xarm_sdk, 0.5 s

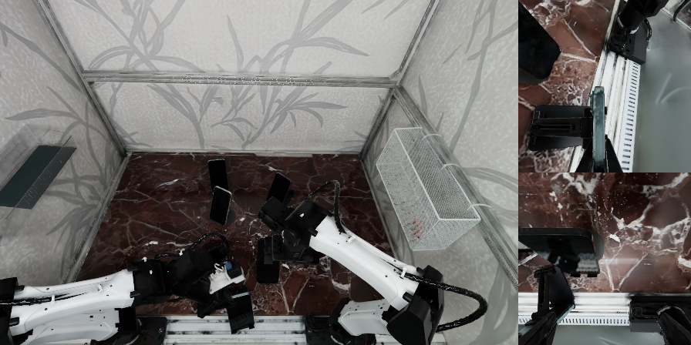R 156 -146 183, 7 1 -100, -2 -100 -2, 94. L 53 11 135, -12 -72 -68, -90 -22 39, 8. Camera -116 -47 886, 64 -2 -77, 0 -100 2
right.set_servo_cartesian([155.9, -146.4, 182.9, -179.1, -4.3, -1.3])
right.set_gripper_position(846)
left.set_servo_cartesian([52.8, 10.9, 135.0, 150.5, -38.4, -57.1])
left.set_gripper_position(71)

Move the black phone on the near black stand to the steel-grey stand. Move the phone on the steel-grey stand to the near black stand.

right.set_servo_cartesian([155.9, -146.3, 182.8, -179.1, -4.2, -1.2])
right.set_gripper_position(850)
left.set_servo_cartesian([53.2, 13.1, 133.1, 151.2, -37.7, -57.2])
left.set_gripper_position(831)
